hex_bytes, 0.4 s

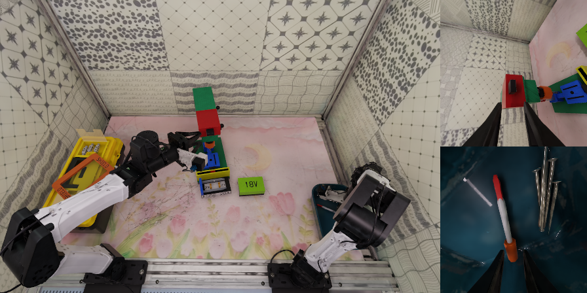R 475 849 323, 12 99 -8, 59 -1 81, 31. L -78 583 471, 73 17 66, -1 97 -24, 36. Camera 883, 0 80 60, 100 0 0

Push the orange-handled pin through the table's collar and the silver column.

8007FA862800800800A7D800800800800800800A05
